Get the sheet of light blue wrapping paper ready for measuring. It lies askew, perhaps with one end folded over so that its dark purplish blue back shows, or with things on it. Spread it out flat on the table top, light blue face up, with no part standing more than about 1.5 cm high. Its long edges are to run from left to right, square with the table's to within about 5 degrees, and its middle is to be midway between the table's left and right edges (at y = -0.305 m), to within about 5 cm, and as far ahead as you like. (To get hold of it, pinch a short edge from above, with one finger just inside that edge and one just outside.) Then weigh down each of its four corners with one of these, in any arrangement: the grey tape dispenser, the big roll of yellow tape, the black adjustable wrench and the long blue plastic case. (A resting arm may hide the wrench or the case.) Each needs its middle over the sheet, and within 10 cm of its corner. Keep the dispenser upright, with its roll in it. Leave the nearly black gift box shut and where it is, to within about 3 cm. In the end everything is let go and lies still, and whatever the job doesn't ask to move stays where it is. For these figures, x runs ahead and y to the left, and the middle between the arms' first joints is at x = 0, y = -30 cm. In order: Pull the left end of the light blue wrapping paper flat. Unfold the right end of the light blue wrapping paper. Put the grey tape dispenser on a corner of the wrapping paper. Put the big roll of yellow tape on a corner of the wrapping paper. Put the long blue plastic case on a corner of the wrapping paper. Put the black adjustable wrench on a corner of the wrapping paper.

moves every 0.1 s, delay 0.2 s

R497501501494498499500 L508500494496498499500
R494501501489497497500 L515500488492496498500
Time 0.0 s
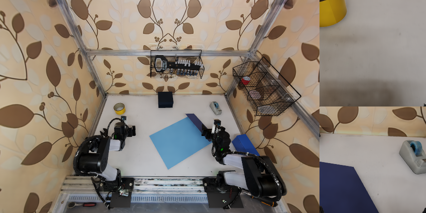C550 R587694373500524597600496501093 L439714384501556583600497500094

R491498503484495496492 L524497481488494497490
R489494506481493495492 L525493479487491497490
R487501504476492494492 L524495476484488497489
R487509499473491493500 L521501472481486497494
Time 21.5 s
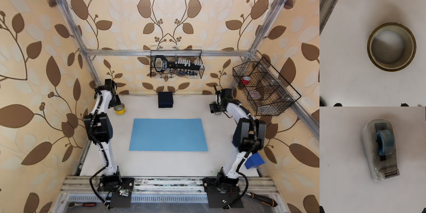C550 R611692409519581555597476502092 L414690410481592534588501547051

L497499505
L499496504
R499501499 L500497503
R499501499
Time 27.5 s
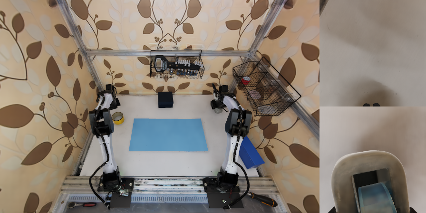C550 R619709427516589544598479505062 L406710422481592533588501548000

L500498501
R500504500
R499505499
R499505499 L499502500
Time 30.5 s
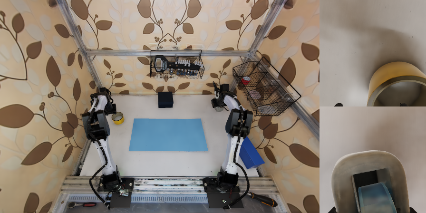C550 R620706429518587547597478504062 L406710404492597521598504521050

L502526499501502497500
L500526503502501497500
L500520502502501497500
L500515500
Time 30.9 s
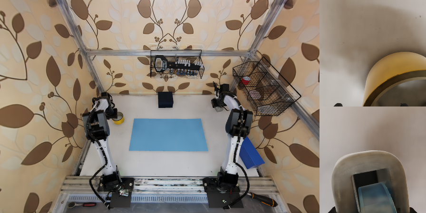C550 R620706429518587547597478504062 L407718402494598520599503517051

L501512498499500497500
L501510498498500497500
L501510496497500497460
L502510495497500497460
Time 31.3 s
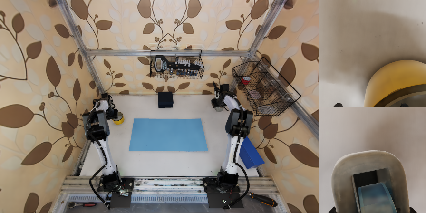C550 R620706429518587547597478504062 L407719403493597522599503517051

L501510495497500497467
L502510495497500497488
L502510495497500498490
L502509495497500498490
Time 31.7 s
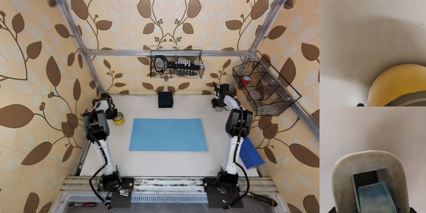C550 R620706429518587547597478504062 L407719403494597523599502517011

L502509495497500498490
L502501495497500498490
L502493495497500499490
L502482496497500499490
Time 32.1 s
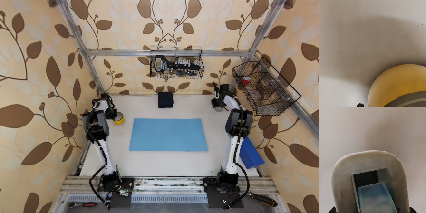C550 R620706429518587547597478504062 L406719403495597523599501517011

L502471496
L502463498
L500458502
L500465503503500501490
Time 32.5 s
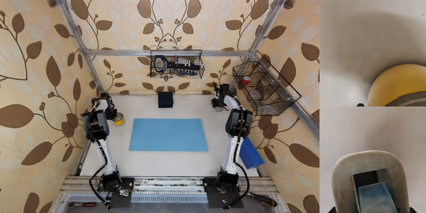C550 R620706429518587547597478504062 L407717401497598517599500517011

L500472503503500501490
L500477503504500501490
L499477505505500502490
L499477507506500502490
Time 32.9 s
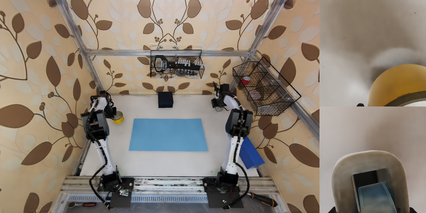C550 R620706429518587547597478504062 L407714400498599516599500517011

L498477507506500502490
L498478507506500502490
L499480506505500502490
L499483504504500502490
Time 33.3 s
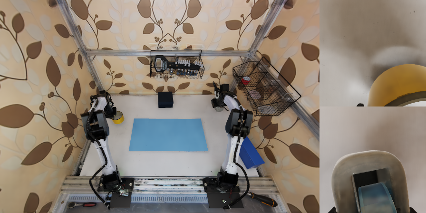C550 R620706429518587547597478504062 L407713400498599516599500517011

L500488503503500501490
L500494501
hold
L500503500
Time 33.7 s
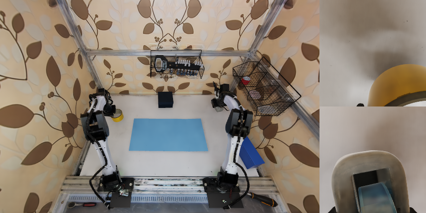C550 R620706429518587547597478504062 L407708402497598520599500517011

L500503500
L500503500
L500503500
L500503500
L500503500
L500503500
L500503500
L500503500
L500503500
L500502500
L500502500
L500503499
R488500491 L510503498
R476501482499499501490 L520504496
R474501480 L521504495
R467493476500498502490 L528501494
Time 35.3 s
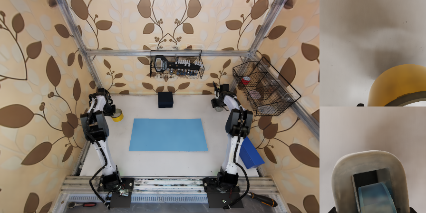C550 R619707428518587546597478503062 L408708402496598520599500517011

R466482478504499501490 L528494496503498501490
R465479474505500501490 L530491496504498501490
R464480474504500501490 L531490496504498501490
R464485475504500502490 L532492497504497501490
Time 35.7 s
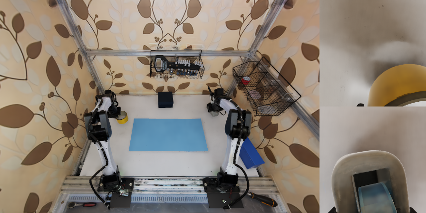C550 R607711419515589543598480507062 L419712399497599517599500515011

R465490473503501502490 L531494495503497500490
R466494470 L531496494503496500490
R466494469501501501490 L531496494503496500490
R466493470 L530495495503496501490
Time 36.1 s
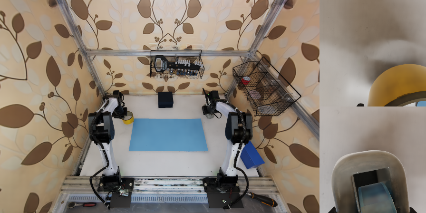C550 R597709412512588545598482508062 L429711398497598518599500514011

R466493470502501501490 L529496496503497501490
R467494470502501501490 L527498496503496501490
R469496469501501501490 L524500495503496500490
R481497477 L515498496503496500490
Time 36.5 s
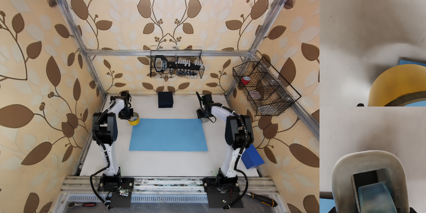C550 R584709404510589545598484510062 L440712397497598518599501513011

R487503480 L509501497503496500490
R491508483501503500490 L506503499503497500490
R491512481 L504506499503497501490
R493509483 L503505499503498501490
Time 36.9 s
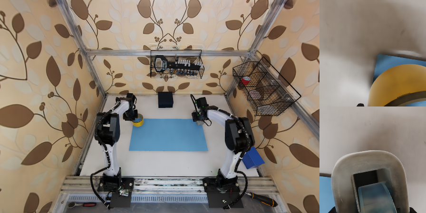C550 R575709398507588546598486511062 L446715395497598518599500514011

R495507488 L502506500502498501490
R499505493 L501506500
R503506495 L500506500
R504508494 L499509499
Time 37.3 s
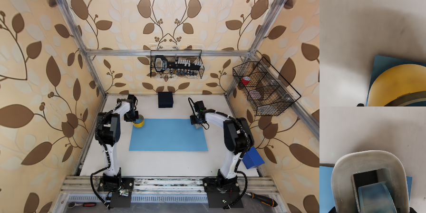C550 R572714395507589545599487510062 L447717395497598519599500515011

R504510492 L499510498
R503512491 L499511498
R503515490498501498490 L499512497
R503514491498500498490 L499511497
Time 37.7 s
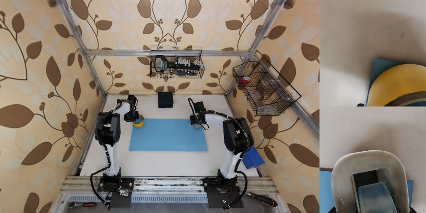C550 R572714396507588548599488509062 L447718396497598520599500516011

R503512491497500497490 L499510497
R503512491497500497490 L499509497
R503511490497500497490 L499509497
R503512490497500497490 L499508496
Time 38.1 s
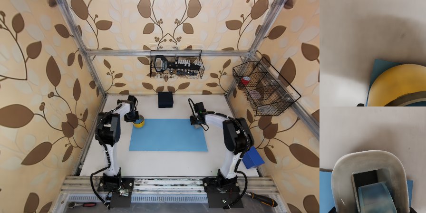C550 R572715396507587549599488508062 L447719396497598521599500516011

R503512490496500497490 L499508497
R503511490496500497490 L499508497
R503507493497500498490 L499508497
R503507493497500498490 L499508497
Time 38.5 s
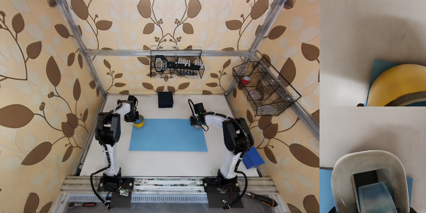C550 R572716395507587548599487508062 L447719396496598521599500516011

R503507494497500499490 L499508497
R503507494497500499490 L499508497
R503507494497500500490 L499508497
R502507494497500500490 L499508496
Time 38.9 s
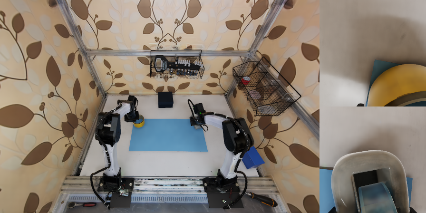C550 R572716395508587549599486508062 L447719396496598521599500516011

R501506494497500500490 L499508497
R500506493496500500490 L499508497
R500506493496500500490 L499508497
R500506493496500500490 L499508497
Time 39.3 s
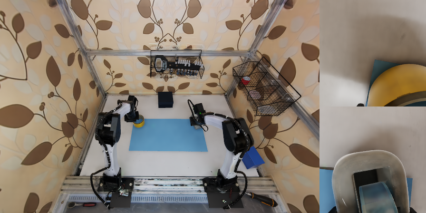C550 R572716395508587549599486509061 L447719396496598521599500516011

R500506494497500500490 L499508497
R501506494497500500490 L499508497
R501506494497500500490 L499508497
R501505494497500500490 L499508497
R500505494497500500490 L499508497
R500505494497500500490 L499508497
R500505494497500500490 L499508496
R501505494497500500490 L499508497
R501505494497500500532 L499508496499500500540
R500505494497500500532 L499508497499500500540
R500504495497500500527 L499507496499500500531
R497495507 L499502499
R498495507
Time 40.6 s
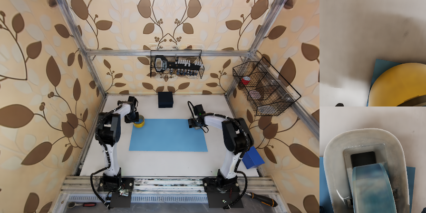C550 R573719392510589545599485508091 L447720395496598521599500516049

R498495507
R498495507 L500501498
R497495507 L500501498
R497481507 L500492498
R498466507 L500483498
R498452507 L500473499
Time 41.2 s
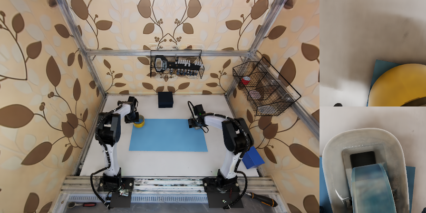C550 R573719392510589545599486508091 L447720395496598521599500516051

R497437512505499501500 L501463502
R498425515510499502500 L500457503
R500421513511499502500 L500455500
R510436498509498501500 L496458495501499500500
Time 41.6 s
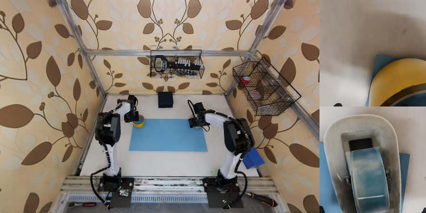C550 R574713389511592537598485509092 L447717395496598519599501516051

R517450487507498500500 L493460492
R524460481506498500500 L491463490501499499500
R527468477505498499500 L484469487500498499500
R526472476505497499500 L479472485
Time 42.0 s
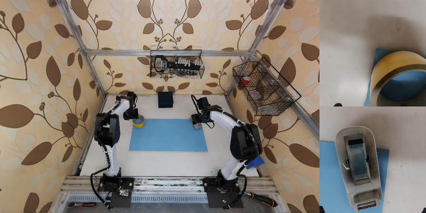C550 R577700385511591539599485508092 L447709394495598517599502517051

R525473476505496499500 L476476482500498498500
R517475487506496499500 L483480484
R517474488507496499500 L484484482499500498506
R519476486506496499500 L484487480498500498506
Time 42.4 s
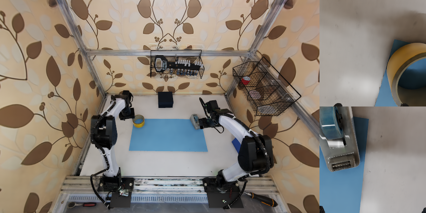C550 R586696374512593535598484508092 L440704390494599516598502521051

R525476479505496499500 L480487477498500498500
R519476487507496499500 L483486482
R517476487507495498500 L483485482500500498500
R519478484506495498500 L483485482500500498500
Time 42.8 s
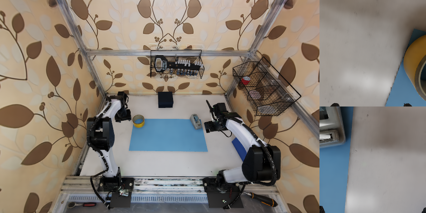C550 R593694365512594533598484508092 L435704385495599513597502523057

R525478478505496498500 L480486478499500497500
R520479486506496498500 L485487482
R518479486505495497500 L485487482499501498506
R519481484504494497500 L485487481499501498506
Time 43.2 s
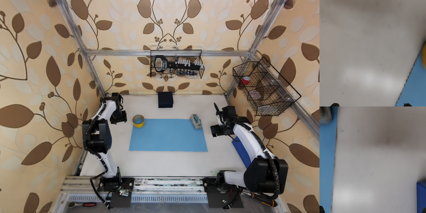C550 R600691356513594532598484508092 L428702380495599511597502525057

R524480477504495497500 L481487477498500498500
R520481484505495497500 L485488480
R519481484505494497500 L486487480499500498500
R520482482504493497500 L486488480499501497500
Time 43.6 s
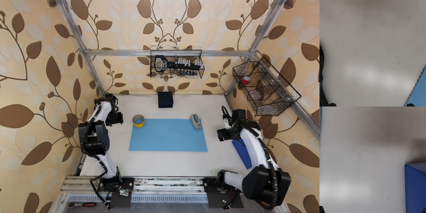C550 R608688346514595529598483507092 L421701375495600508596502527062

R525481477504494496500 L481488477498500497500
R519482484505494496500 L486489481
R518482484504492495500 L487489480498501498505
R521482482504492496500 L487489479498501498505
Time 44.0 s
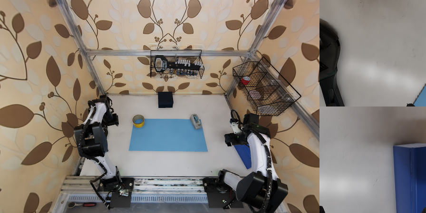C550 R614686339514595527598483507092 L416700371496600506596502529062

R527480477504493495500 L482488476498500498500
R521479486505492494500 L486489480
R520477488506490493500 L488489480499501498500
R523475488506490492500 L488489480499501498500
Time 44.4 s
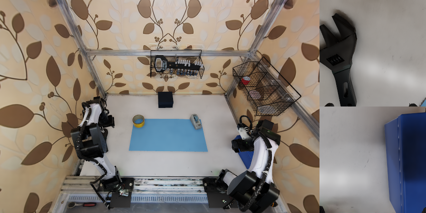C550 R621686329513596524599485506092 L410699366496600504595502531066

R528473484506492492500 L485489478498500497500
R525474488506492491500 L487489480
R521476492505490491500 L492489483499501498505
R518479495504491492500 L495489487500502498505
